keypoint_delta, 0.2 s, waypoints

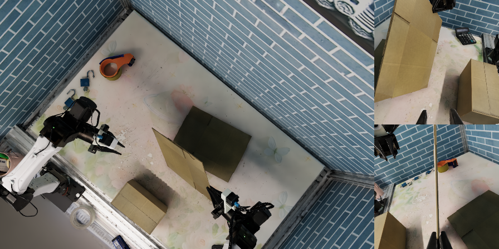R 83 1104 -145, -66 19 73, 74 34 58, 2. L -233 1067 -3, 79 42 -44, -41 -17 -90, 23. Camera 1355, 0 100 8, 100 0 0

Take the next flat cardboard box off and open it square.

R459475483490502485481491485 L514477464485473471505461471
